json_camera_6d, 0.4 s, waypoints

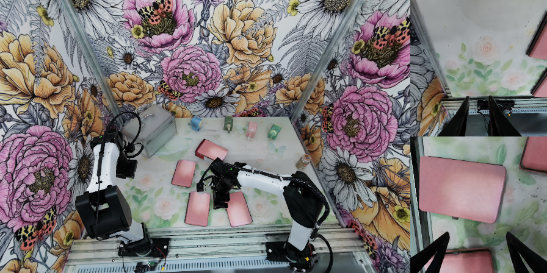R 45 288 858, -34 66 67, -4 -72 70, 93. L -334 175 798, -3 64 77, 100 4 0, 31. Camera 885, 2 -64 -76
{"right": {"position": [0.045, 0.288, 0.858], "rotation": [-0.939, -0.215, -0.269, -0.036, -0.717, 0.697], "gripper": 0.093}, "left": {"position": [-0.334, 0.175, 0.798], "rotation": [0.028, -0.767, 0.641, 0.999, 0.039, 0.003], "gripper": 0.031}}

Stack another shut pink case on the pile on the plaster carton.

{"right": {"position": [0.040, 0.306, 0.876], "rotation": [-0.941, -0.222, -0.256, -0.022, -0.713, 0.701], "gripper": 0.093}, "left": {"position": [-0.333, 0.175, 0.798], "rotation": [0.031, -0.764, 0.645, 0.999, 0.043, 0.003], "gripper": 0.030}}
